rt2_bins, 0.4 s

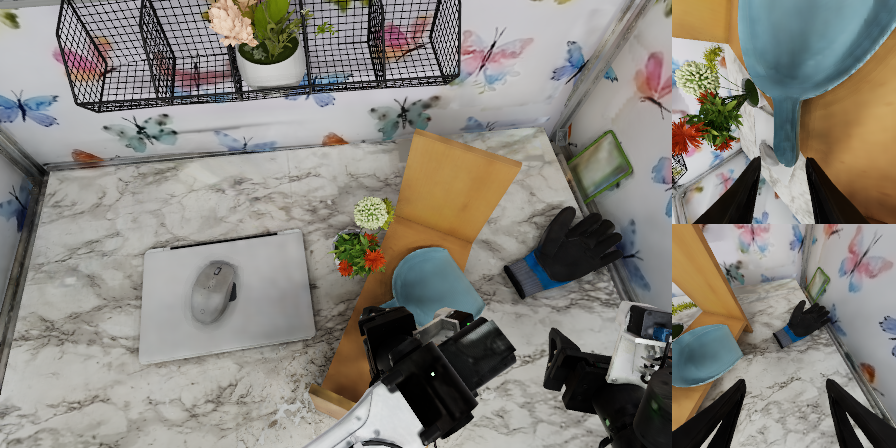R 237 -345 197, 79 -24 -56, -29 -96 0, 85. L 305 -76 140, 63 17 -76, -75 -15 -65, 48. Camera 151 1 767, 47 -6 -88, -12 -99 0

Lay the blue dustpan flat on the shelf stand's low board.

0 128 128 128 128 128 128 22 134 166 186 74 139 141 20
